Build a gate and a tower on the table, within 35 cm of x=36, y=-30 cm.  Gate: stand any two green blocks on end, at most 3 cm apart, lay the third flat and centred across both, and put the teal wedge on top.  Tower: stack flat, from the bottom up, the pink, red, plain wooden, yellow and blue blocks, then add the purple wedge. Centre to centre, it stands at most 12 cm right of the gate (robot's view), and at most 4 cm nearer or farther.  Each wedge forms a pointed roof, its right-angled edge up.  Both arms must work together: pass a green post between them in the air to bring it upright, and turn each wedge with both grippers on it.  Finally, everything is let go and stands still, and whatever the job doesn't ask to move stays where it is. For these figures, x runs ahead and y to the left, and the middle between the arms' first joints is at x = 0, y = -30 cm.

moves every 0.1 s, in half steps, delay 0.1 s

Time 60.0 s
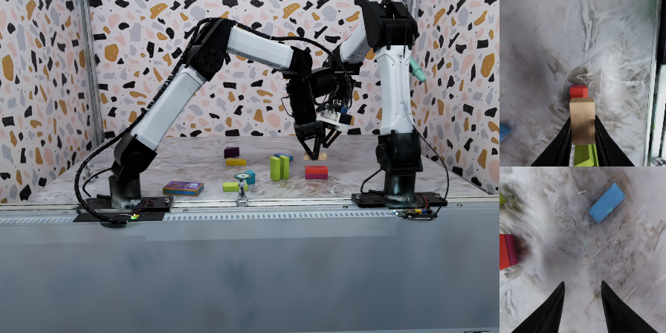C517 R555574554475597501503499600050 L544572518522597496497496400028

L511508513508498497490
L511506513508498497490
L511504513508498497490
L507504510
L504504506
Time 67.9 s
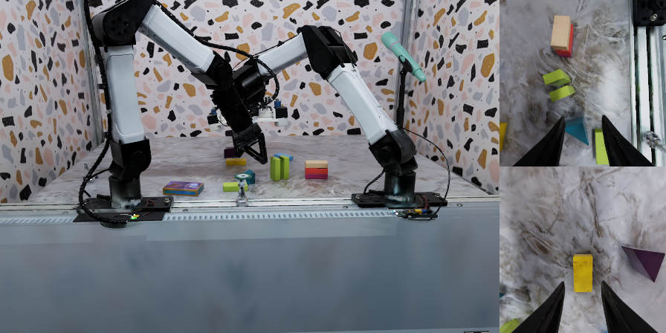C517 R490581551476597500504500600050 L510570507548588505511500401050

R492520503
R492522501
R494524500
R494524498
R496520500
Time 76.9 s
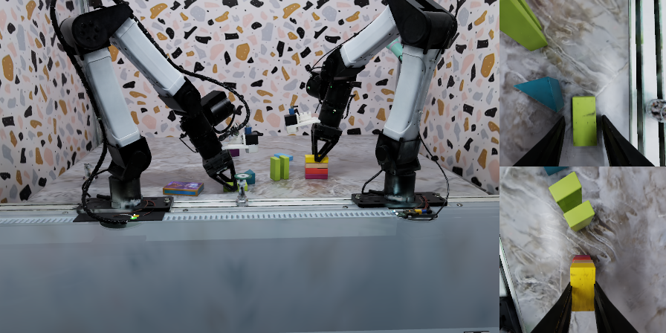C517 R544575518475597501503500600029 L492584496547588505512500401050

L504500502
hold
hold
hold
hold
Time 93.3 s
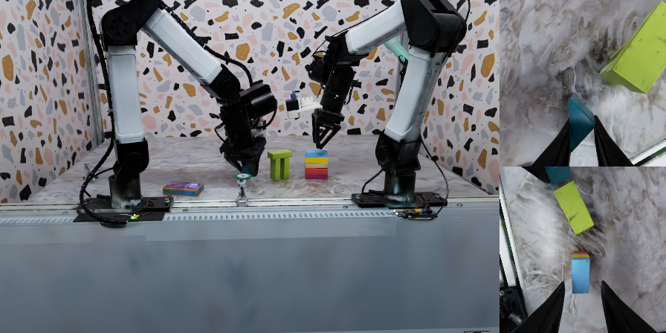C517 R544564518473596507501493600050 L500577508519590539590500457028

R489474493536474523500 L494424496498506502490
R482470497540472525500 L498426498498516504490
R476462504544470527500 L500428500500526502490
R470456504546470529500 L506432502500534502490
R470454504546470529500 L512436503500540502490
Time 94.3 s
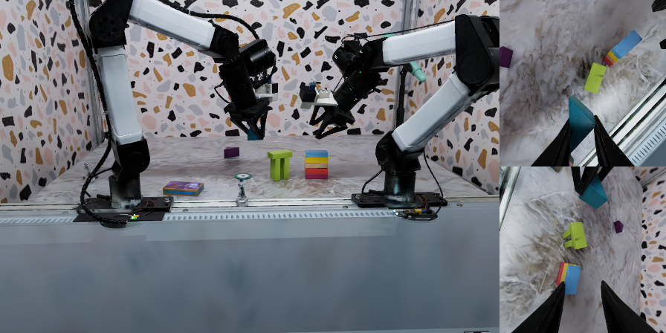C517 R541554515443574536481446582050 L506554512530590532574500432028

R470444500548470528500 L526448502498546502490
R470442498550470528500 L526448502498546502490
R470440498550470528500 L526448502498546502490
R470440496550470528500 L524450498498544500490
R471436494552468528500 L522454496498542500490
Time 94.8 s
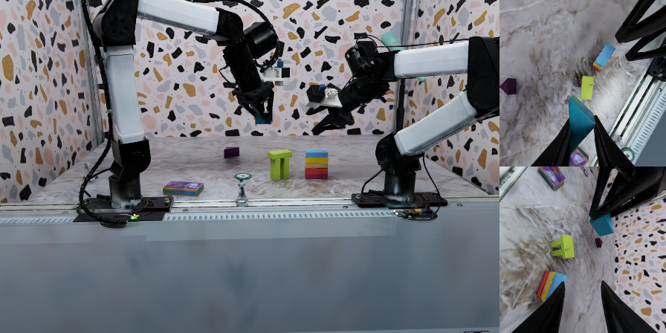C517 R537548514428555543480425563050 L511545515536590524555501416028

R471438494552468528500 L518460495498538500490
R473436492554468528500 L516462495498536500490
R475438492554468528500 L514466495498534500490
R477438490556468530500 L512468493498534500490
R477440492556468530500 L509472491498534498490
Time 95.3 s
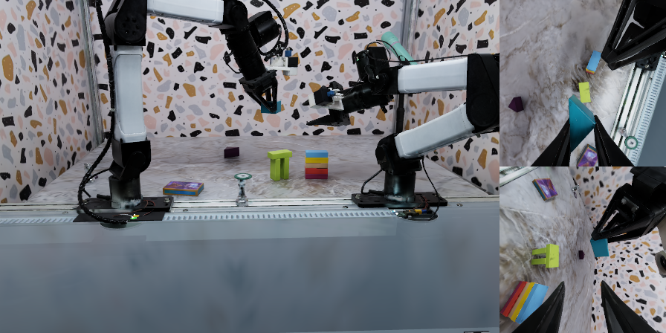C517 R534543513415533542484410540050 L515539517539590516537501407028

R475442490558468530500 L507476491498532498490
R473444494554472526500 L505482490498524498490
R472450496548476522500 L505484490498516498490
R474452498544480521500 L505486488498510496490
R480454498537484517500 L505486490498506496490
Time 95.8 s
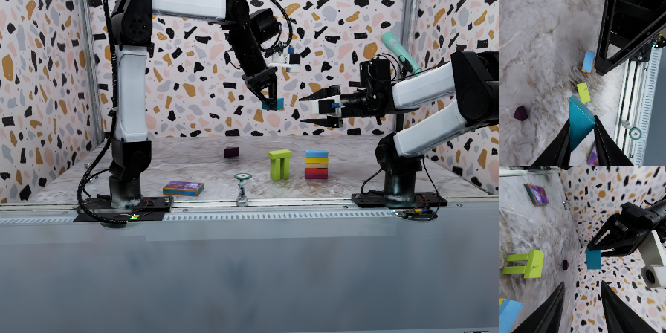C517 R530540513407513534493402518050 L516537517540591511524501403028

R480456496533488516500 L505484492498504496490
R480458498529490516500 L506486494
R486466497523492512500 L506486494
R494470498517496511500 L506492496
R498468496515498509500 L502498496
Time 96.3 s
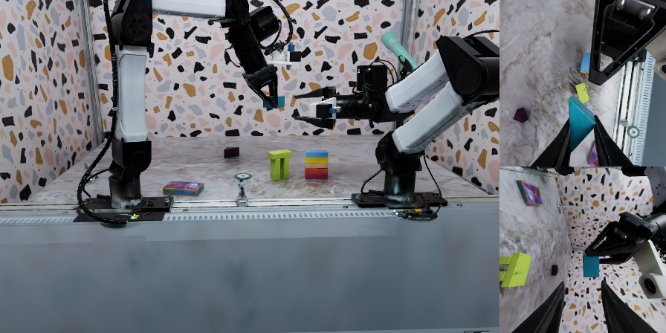C517 R527539514404504529497400506050 L516536516541590509522500402028

R498474494513498507500
R498480494508498505500
R498482494508498503500
R500486496506498504500
R500490498
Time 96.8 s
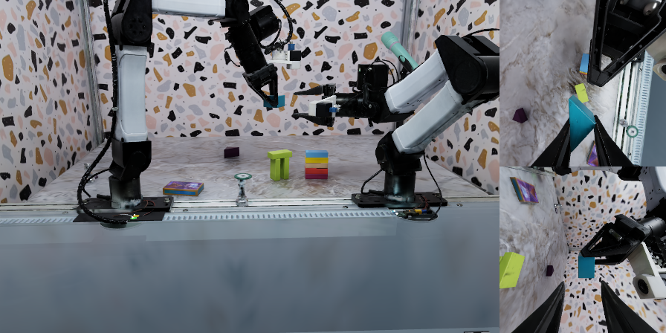C517 R527536513404501528500400502050 L516535516542590509522500402028

R500494500
hold
hold
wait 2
R488500505498502500500
R477500508
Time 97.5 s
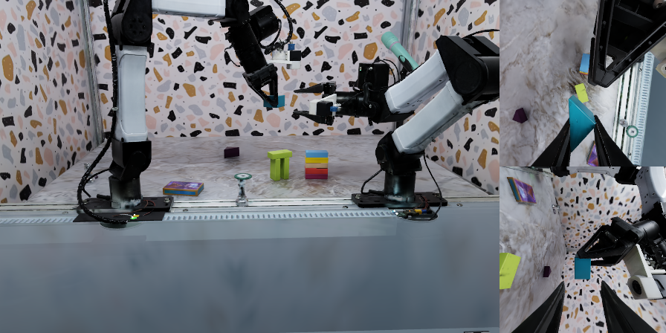C517 R526535513404499527501400500050 L516535516542590509522500402028

R467498511
R467496519498506502500
R478486522502508504500
R480474524506508506500
R482472521508508505500
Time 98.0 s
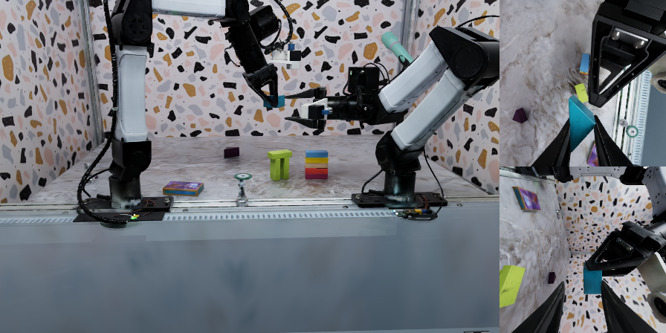C517 R521539512403503525499400505050 L516535516542590509522500402028

R481472517508506505500
R485476517506506504500
R487478517506506504500
R483478517506506504500
R485482515506504504500
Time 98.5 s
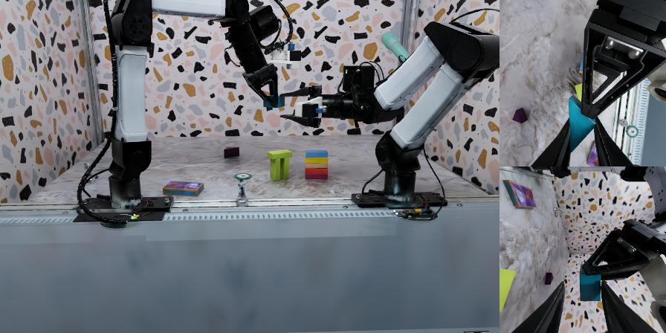C517 R518537514403501526500400504050 L516535516542590509522500402028

R489482515506504504500
R491480513506504504500
R493480511504504504500
R495482510504504504500
R497482510504504504500
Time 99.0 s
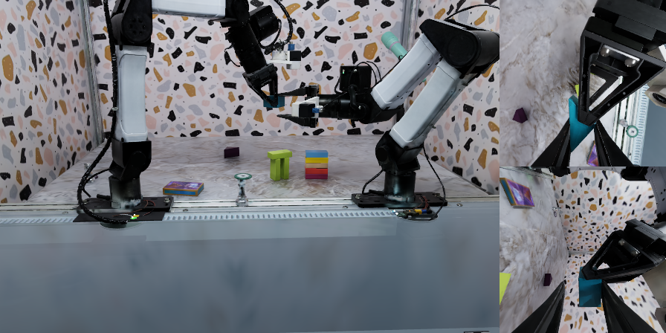C517 R516537514403501526500400504050 L516536516542590509522500402028

R497484510504504502500
R497484510504504502500
R497488508
R498496504
hold
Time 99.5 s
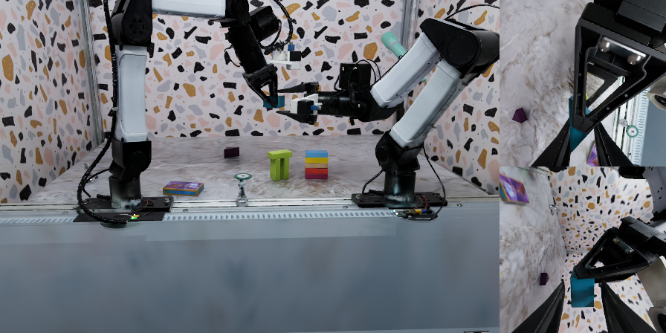C517 R516535516404499527501400502050 L516536516542591509522500402028

R500500502500500500493
R500500500500500500493
R500500500500500500486
R500498500502500500486
R500498500502500500486
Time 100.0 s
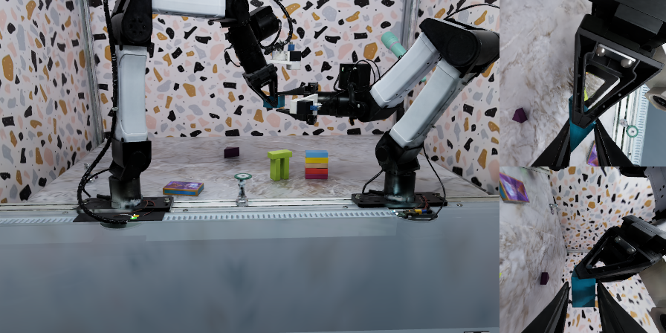C517 R516535516404500528501400502035 L516536516542591509522500402028

R500498500502500500486
R500498500502500500486
R500498500502500500486
R500498500502500500493
R500498500500500500493
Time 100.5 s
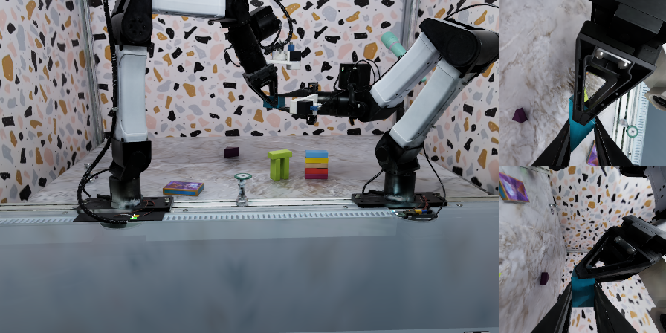C517 R516535516404500528501400502028 L516536516542591509522500402028

R500500500496498498493 L500498500496498496490
R500500500490496497490 L502498500490498495490
R500500500477494490490 L502498498477496490490
R500500498463490485490 L504500496463492485490
R500504496452488482490 L506500494452490480490
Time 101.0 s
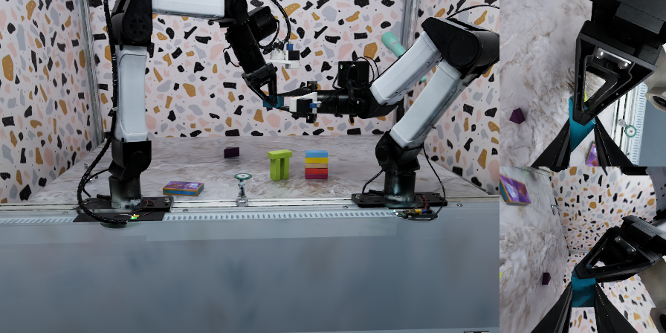C517 R515535516404504527498400506028 L516535516544590506523495403028

R502506496446486480490 L505502492446490480490
R502508494442486480490 L507502489444490480490
R501508490442486480490 L507502487442488480490
R501508490440486482490 L505502486440488480490
R501508488440486482490 L505502486440488480490
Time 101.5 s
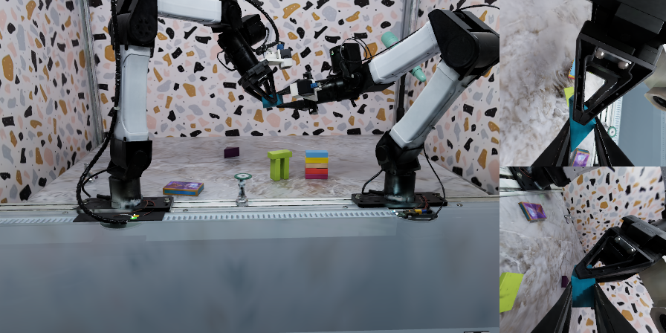C517 R515535517404523517484407532028 L516535517556581485526466410028

R501510488438486481490 L507504485438490481490
R503510486438486481490 L507504485438490481490
R505510486438486481490 L509504485438490481490
R505510484438486481490 L509504483438490481490
R507510481438488481490 L509504485438490479490
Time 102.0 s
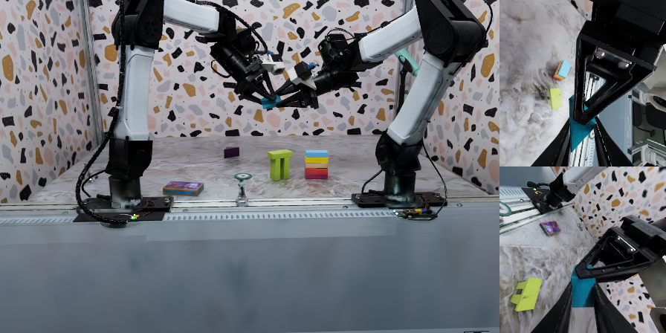C517 R515535517407538500469424557028 L515535517568566467526437427028

R507508481438488481490 L509502485438490479490
R509506481438488481490 L509500487438490481490
R509504481438488481490 L507498489438490481490
R509504481438488481490 L507498487438490481490
R508504479436490481490 L507498487436492481490
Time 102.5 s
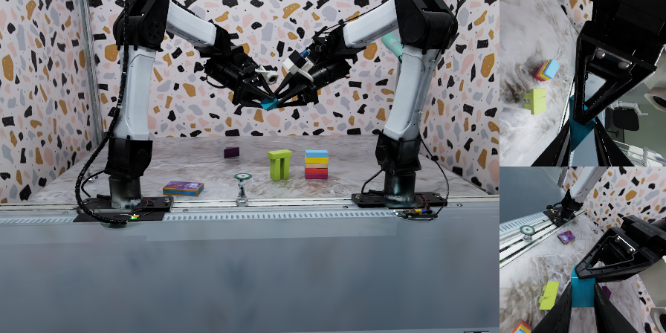C517 R515536517414547480455450574028 L515536517578543456520415452028

R508502479445492484490 L507496487447494484490
R510498479455496489490 L509494487455496487490
R508498479465498495490 L507494487467498492490
R507496481476500498490 L505494490476500498490
R503492486482500501490 L503490492482500501490
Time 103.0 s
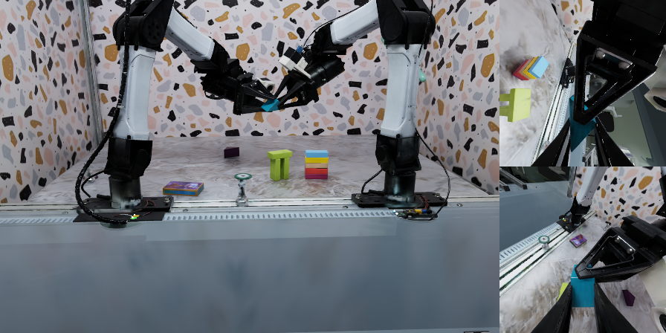C517 R515537516420550466448471580028 L516537516584525452513405472028

R503492488484500503490 L501492492484500501490
R503492490484502503490 L500492494484500501490
R501494490486500503490 L500494494486500501490
R499494490488500503490 L498494494488500501490
R499496492492500503490 L500496494492502501490
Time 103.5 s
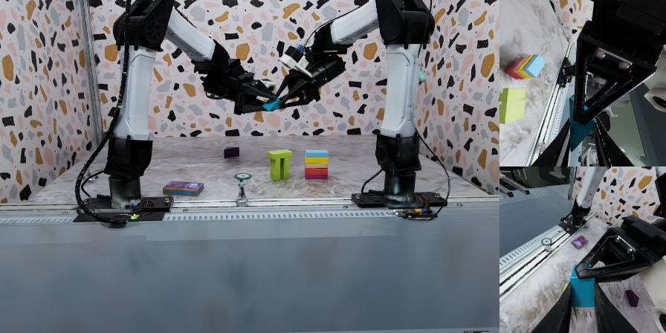C517 R516537515420548464448475581028 L517536515584523451513404477028

R500498496 L500498496
hold
hold
hold
hold
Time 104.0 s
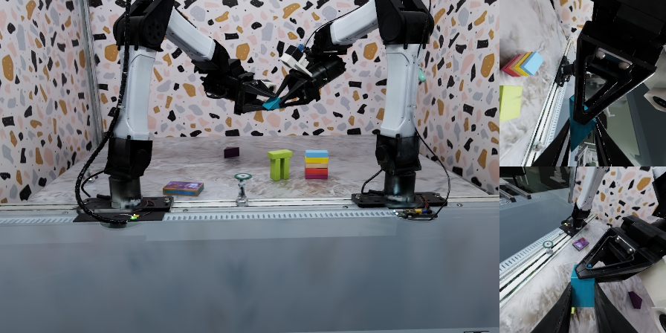C517 R516536515420547463448477582028 L517536515584522450513403480028

hold
hold
hold
hold
L500502502502500500523
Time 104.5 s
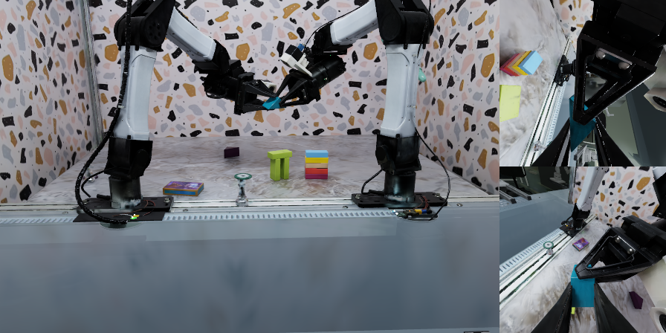C517 R516536515420547463448477583028 L517536514583522449513403480028

L500502502502500500523
L500500502502500500521
hold
R502504498 L500496502
R502504498 L500496502
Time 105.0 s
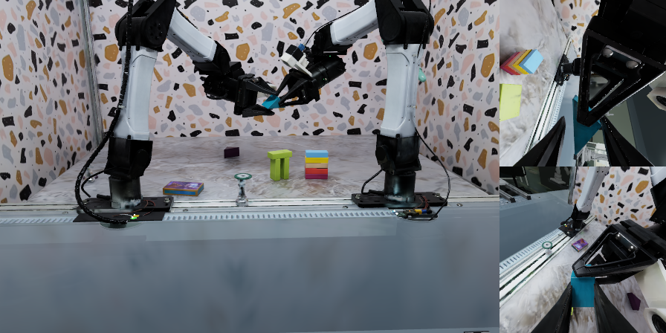C517 R516536515419546463448475582028 L517537514583522449514403481050

L490492507
L481490513
L460492529508496503500
L441502541513494507500
R504514500496502494490 L437520547523494514500
R506526502491504493490 L443538546532494520500
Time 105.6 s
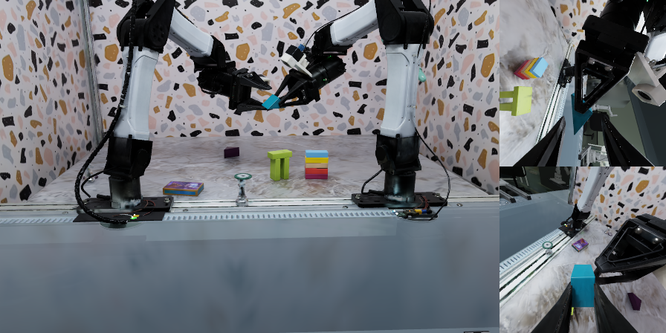C517 R516536515419546463448476582028 L512534521585524453513404474050

R512550505487506491490 L451552546536496521500
R515572509483508489490 L454560554538496523500
R517586513483510487490 L455560564540494523500
R515592515483510487490 L453562568542492523500
R511580515487508489490 L455560570544492521500
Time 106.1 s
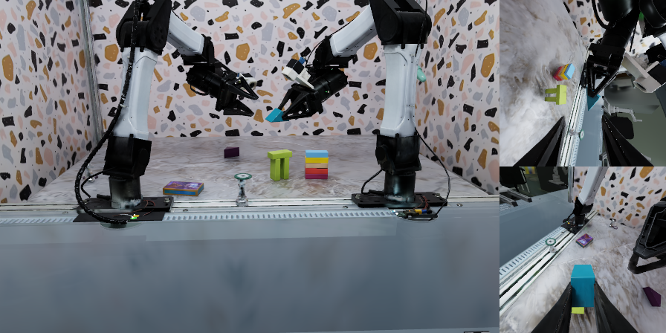C517 R518546514420546461451487586028 L503541531583542464524414455050

R509570515489508491490 L456560576544494521500
R505560514489506491490 L456562576544492521500
R505552512489506491490 L456566578544492521500
R503544510491506491490 L456562580546492521500
R503536508491506493490 L454564578544492521500
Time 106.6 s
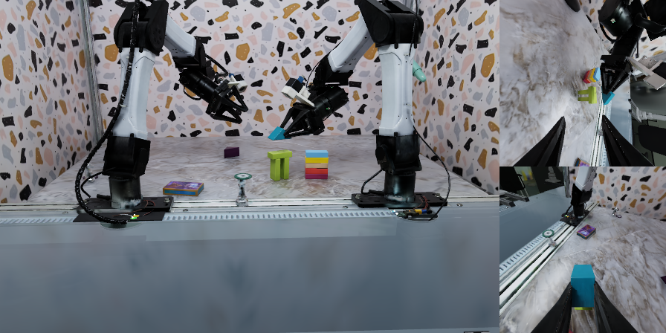C517 R520557515421546461454496589028 L495549544579558481535431436050

R502526506493504492490 L454568578542492523500
R503520508496502494490 L452570578542490523500
R502516506 L452568578544490521500
R502514506 L452566580544490521500
R502512506 L454562580544490521500
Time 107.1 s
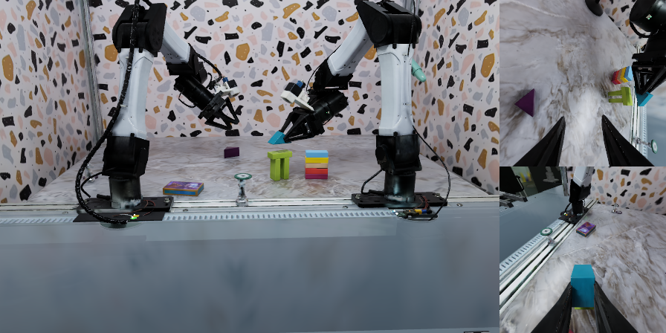C517 R520559515421547461455499589028 L488558557573569500544453423050

R502512504 L458554575542490519500
R502510504 L464544559533492516500
R502504504 L470538552531492514500
L474534548529492512500
L475534542527492512500
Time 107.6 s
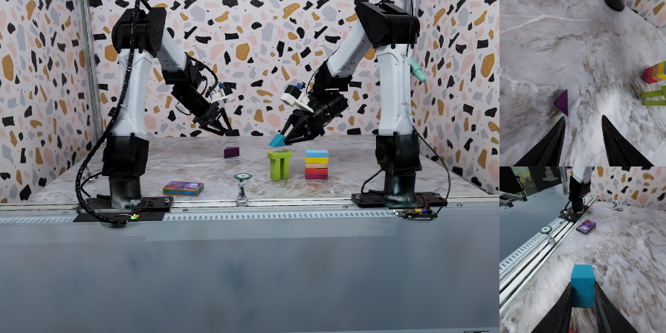C517 R520561516422548460455501589028 L482565567566573517550474417050

L479528534521492508500
L482526529521492508500
L486526525521492510500
L488528525523492510500
L490522525523492510500
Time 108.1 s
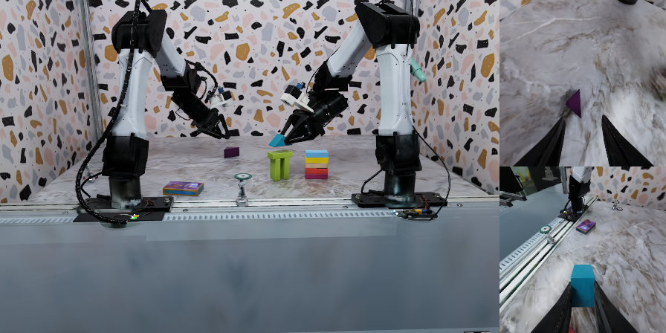C517 R520561516422548461455501590028 L480569571562573527553486416050

L494516525525492508500
L498514522525492508500
L499508518521494506500
L501500514514496505500
L501492514512496503500
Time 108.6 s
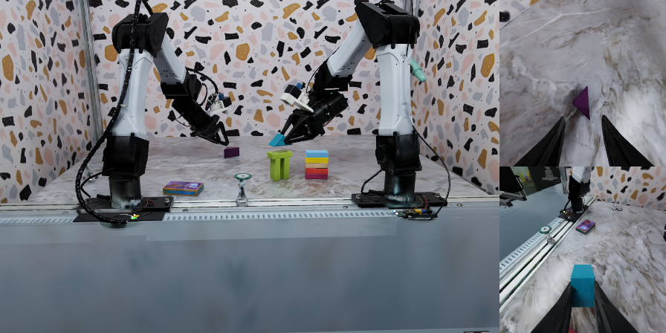C517 R520561516422548461455501590029 L479573573558574535555495417050

L499494510510496501500
L499494508508496501500
L498494506508496501500
L500494504506498502500
L500492504
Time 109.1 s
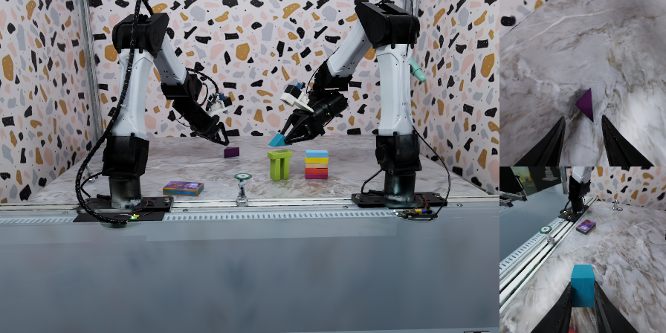C517 R520561516422548461455501590029 L479574574557573537556499417050

L500490504
L500490502
L500492500
hold
hold
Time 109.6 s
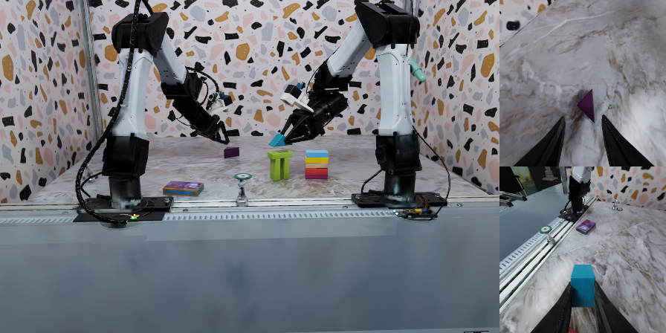C517 R520561516422548461455501589028 L479572574557572540556501417050

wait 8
R498510500 L506516500498500498500
R498518500 L512528503
R498524500 L519540507
R498526500 L519548511
R500522496 L513548509
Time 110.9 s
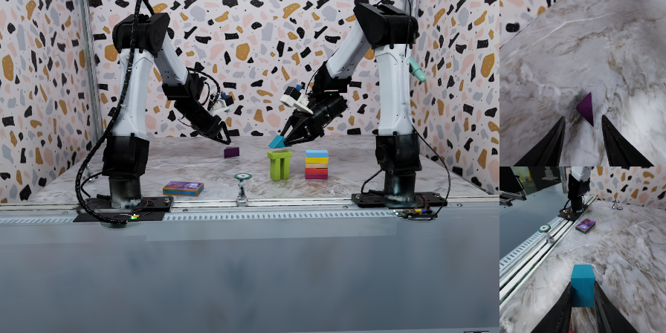C517 R520563516422548460455501589028 L481573575557572540556501417050

R500518496 L509544509
R502514496 L507536512
R502512496 L507538512
R502512494 L507536510
R502512494 L505534510
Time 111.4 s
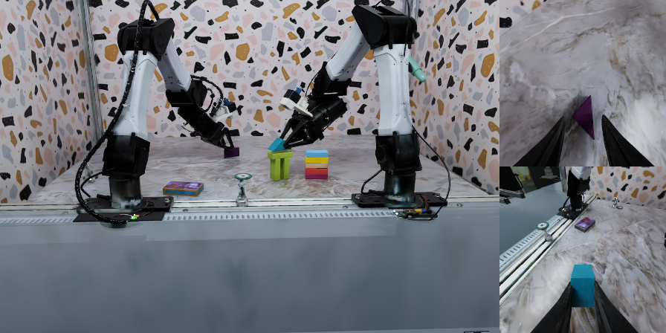C517 R520564517422548461455500589029 L483578576558572539556500417050

R502510494 L505532510
R502510494 L505532512
R502508496 L505530510
R500504498 L505528510
L503522510
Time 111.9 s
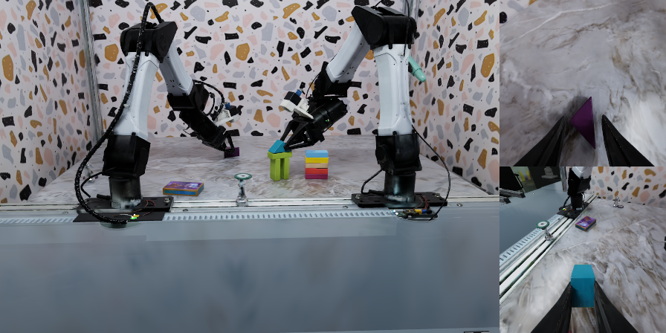C517 R520565516422548461455500589029 L484581576558572539556500417050

L501520510
L501518508
L501518508
L501518508
L501518508
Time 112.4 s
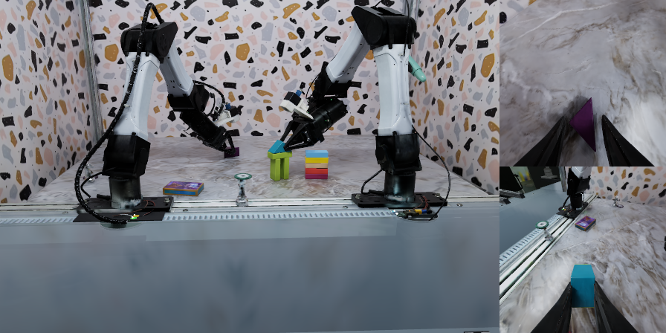C517 R520566516421548461456501590028 L484581576558572539556500417050

L500514506
L501506508
L501496508
L503494508
L500496504
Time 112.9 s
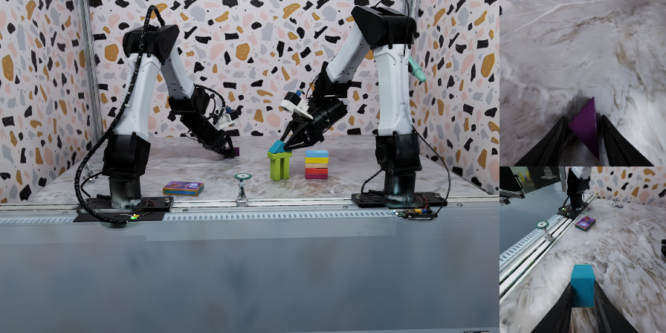C517 R520566516421548461456501590029 L484584577557572539556500417050

hold
hold
hold
R500500500500500500523 L500500498498500500460
R500500500500500500523 L500500498498500500460
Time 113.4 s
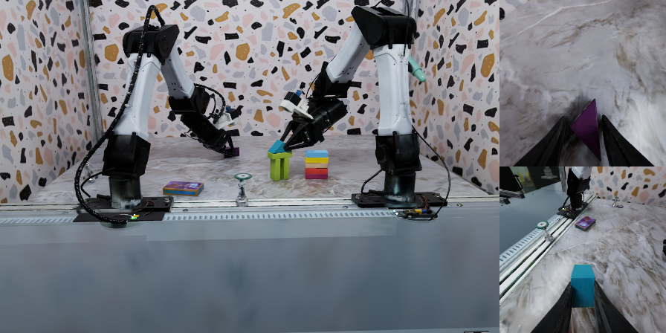C517 R520566516421548461456501590031 L484584577557572539556500417041

R500500500500500500516 L500500500498500500468
L500500498498500500472
L500502498498500500472
L500504496498500500472
R502488502 L500490496
